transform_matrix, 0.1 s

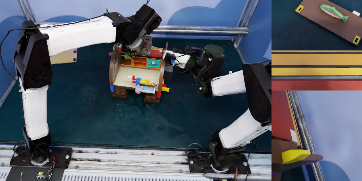R 373 -170 198, 85 52 -7, 26 -31 91, 0. L 365 -22 211, 71 -10 -70, -14 -99 0, 40. Camera -296 -34 686, 67 3 -74, 4 -100 0
right matrix: -0.456 0.262 0.850 0.373 0.795 -0.310 0.522 -0.170 0.401 0.914 -0.067 0.198; gripper: 0.000
left matrix: 0.691 -0.135 0.710 0.365 -0.094 -0.991 -0.097 -0.022 0.716 0.000 -0.698 0.211; gripper: 0.040

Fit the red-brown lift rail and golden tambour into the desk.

right matrix: -0.457 0.260 0.851 0.373 0.794 -0.311 0.522 -0.170 0.400 0.914 -0.064 0.198
left matrix: 0.637 -0.126 0.760 0.360 -0.059 -0.992 -0.114 -0.024 0.768 0.028 -0.639 0.219; gripper: 0.000
